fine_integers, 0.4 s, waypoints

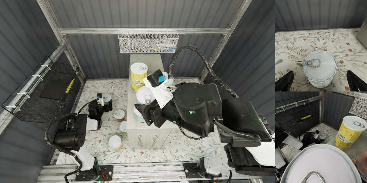R 167 29 481, 66 63 -41, 69 -72 0, 73. L 448 301 80, 95 -9 -31, -10 -100 -1, 91. Camera -51 60 794, 63 -1 -77, -2 -100 -1
16683,2908,48138,-21767,-8807,-14075,7296,44808,30088,8040,24957,-1265,18151,9076

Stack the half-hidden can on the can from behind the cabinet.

17490,4167,45590,-21938,-8783,-14250,3193,44808,30087,8040,24957,-1266,18151,9140
